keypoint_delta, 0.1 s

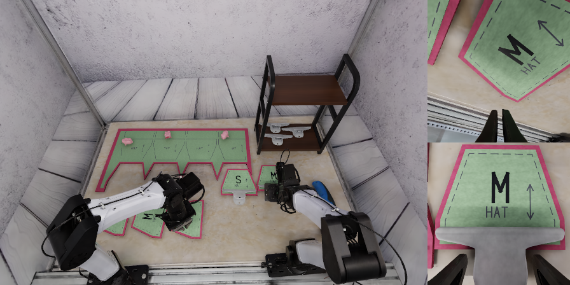R 237 869 417, 1 88 47, 100 0 -3, 73. L -130 824 266, 10 98 -16, 83 0 55, 4. Camera 892, -2 79 62, 100 3 0

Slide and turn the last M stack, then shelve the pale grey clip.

R500500501494500501503501503 L500500500496500498504500503
